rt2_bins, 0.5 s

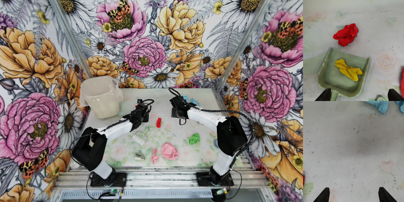R 395 -139 111, 52 -10 -85, -14 -99 3, 63. L 381 131 127, 72 -5 -69, -7 -100 0, 73. Camera -128 56 880, 64 0 -77, 0 -100 -1

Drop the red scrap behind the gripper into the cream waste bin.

0 138 69 135 126 136 127 82 121 73 116 128 171 117 81
